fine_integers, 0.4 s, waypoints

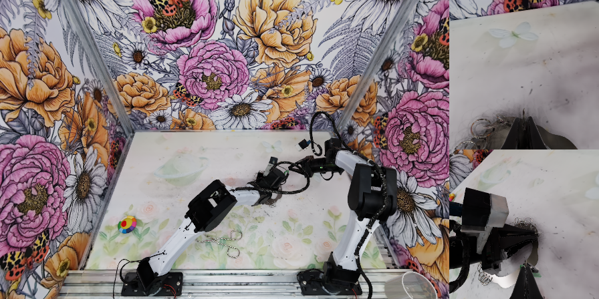R 421 -237 101, 27 80 -53, 73 -53 -44, 1. L 444 -157 20, 81 -29 -50, -34 -94 0, 9. Camera -138 58 886, 65 0 -76, 0 -100 0
42101,-23738,10140,-21007,-7753,-7693,112,44375,-15733,2036,25483,-4422,14630,906

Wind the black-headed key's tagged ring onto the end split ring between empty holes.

42088,-23736,10140,-21002,-7748,-7689,0,44387,-15560,2857,25292,-4455,14959,880
